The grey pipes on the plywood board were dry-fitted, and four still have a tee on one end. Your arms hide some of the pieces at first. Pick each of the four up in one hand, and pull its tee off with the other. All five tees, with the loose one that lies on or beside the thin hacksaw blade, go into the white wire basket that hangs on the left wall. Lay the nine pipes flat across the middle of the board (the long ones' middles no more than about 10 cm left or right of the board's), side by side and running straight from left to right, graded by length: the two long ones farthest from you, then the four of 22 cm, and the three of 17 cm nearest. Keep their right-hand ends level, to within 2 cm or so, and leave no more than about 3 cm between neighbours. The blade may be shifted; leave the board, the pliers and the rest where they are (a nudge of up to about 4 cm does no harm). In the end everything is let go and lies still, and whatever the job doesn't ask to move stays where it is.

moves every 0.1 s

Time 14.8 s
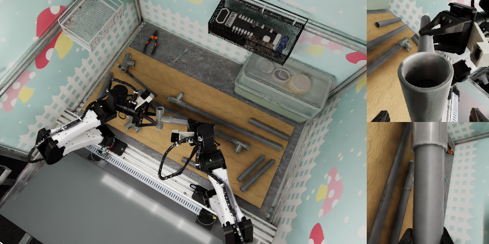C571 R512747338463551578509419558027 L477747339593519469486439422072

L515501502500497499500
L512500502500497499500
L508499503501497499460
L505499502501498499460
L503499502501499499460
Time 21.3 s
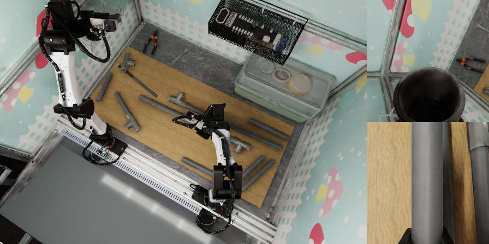C571 R523782344457585531549493587027 L433688422555547570507580441032

R501520479491499499490 L501495498503503499490
R501519479491499499490 L502494496503503499490
R502517482492499499490 L502494496502503499490
R501510488494500499490 L502493494502503499490
R501505492496500499490 L502493494502503499490
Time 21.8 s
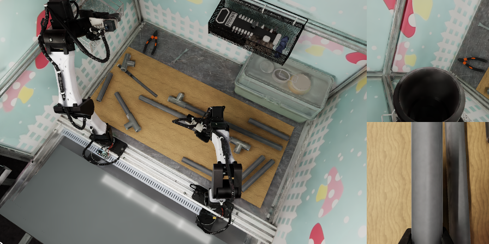C571 R523787340457587525549499587027 L433687422555545570506581442032

R501503495 L503496495
R501502497 L502498496
R501501499 L501499497
L501499497
hold
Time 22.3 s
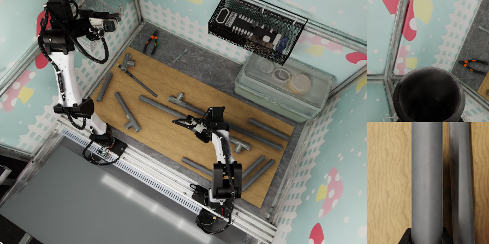C571 R523787339458587524549500587027 L433686421557544569506582443032

hold
hold
hold
L494500507503498502490
L488500516507497503490
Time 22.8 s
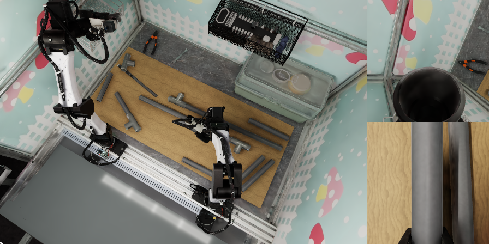C571 R523787339458588524549500587027 L433686421557544569506582443032

L482502525509495505490
L479505532510494506490
L479508537511494506490
L478510539511493507490
L477512541510492507490
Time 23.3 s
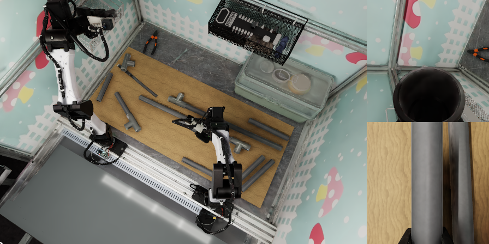C571 R523787339458588524549500587027 L427691430552542574504585448032

L476510542511492507490
R499510500500499498490 L476512543511492507490
R498520501499499496490 L475517545509492507490
R499525500498500496490 L477519542508493507490
R498525500 L479519539508493506490
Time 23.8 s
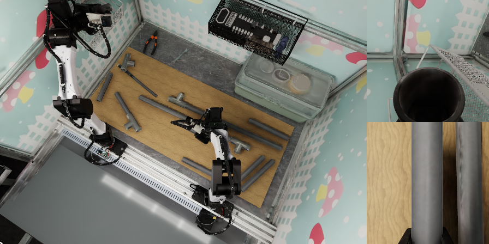C571 R523792338460589521548501588027 L420695441544538581502590457032

R499519502 L488518529503495506490
R500515504 L495515521499497506490
R499512504 L500515517495498507490
R499511503 L502517514492498507490
R499507503502501500514 L504523511489499507490
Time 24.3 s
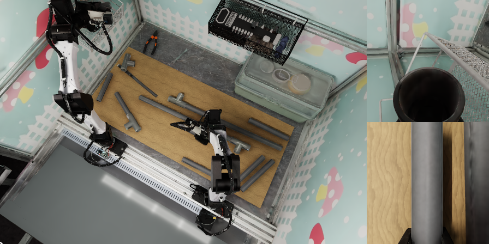C571 R523798338461590521548501588027 L418699447540541582497590457032

R498504502501500500509 L503529509487498507490
R498502502501500500507 L501531509487498506490
R498502501 L500529508488498506490
R499491502501501500500 L500525507489498505490
R499479503502501500500 L500522506491498505490
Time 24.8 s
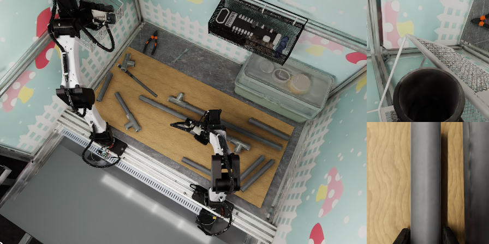C571 R523798339461590522548500588035 L419704449537551577492585448032

R499471503 L500521505492498504517
R500464504503501500500 L500520505493499503517
R501462502 L500520505494499503516
R501465498 L500518506495499502500
R504468496500501501517 L494508500499498500500
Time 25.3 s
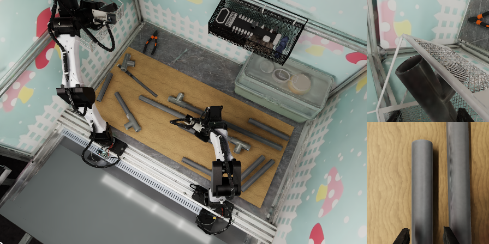C571 R523788340461589524548497588039 L420704449536553576491584446048

R507469496500500501517 L487497494503498497500
R511471496500500501510 L484486488507498495500
R516472497 L485471482512499494500
R519477497501499502500 L490461483510499495500
R520481497502498503500 L496462488505500496500
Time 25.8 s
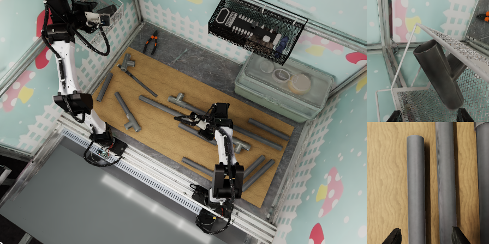C571 R529781340462590523549498587052 L415696444536544582494589455048

R521485497502497504500 L509470486500501496500
R521489497502497504500 L518485481494500496500
R512491498502497504500 L516508486489500496500
R512494499501497504500 L520514484488499496512
R514496499500497504500 L519516483488497496512
